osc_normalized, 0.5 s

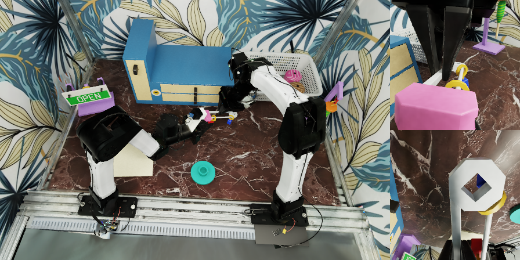R 350 -87 137, -5 42 -91, -93 -35 -11, 7. L 306 -44 116, 50 -86 -13, -87 -50 -4, 15. Camera -173 6 848, 52 0 -86, 4 -100 2

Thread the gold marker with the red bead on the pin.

[0.000, 0.004, 0.000, 0.000, 0.000, 0.000, 1.00, -0.002, 0.004, -0.001, 0.003, 0.000, 0.003, 1.00]
